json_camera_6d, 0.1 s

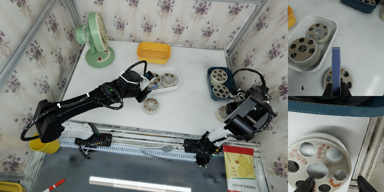R 519 93 912, 6 37 93, 100 -9 -3, 56. L 23 -30 812, 65 -7 76, 55 73 -41, 10. Camera 894, 0 -49 -87
{"right": {"position": [0.519, 0.093, 0.912], "rotation": [-0.073, -0.927, 0.369, 0.996, -0.088, -0.026], "gripper": 0.056}, "left": {"position": [0.023, -0.030, 0.812], "rotation": [0.519, -0.685, -0.511, 0.554, 0.725, -0.410], "gripper": 0.010}}

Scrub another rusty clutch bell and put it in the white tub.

{"right": {"position": [0.524, 0.096, 0.922], "rotation": [-0.076, -0.916, 0.395, 0.997, -0.079, 0.009], "gripper": 0.057}, "left": {"position": [0.023, -0.030, 0.812], "rotation": [0.520, -0.685, -0.510, 0.554, 0.725, -0.410], "gripper": 0.000}}
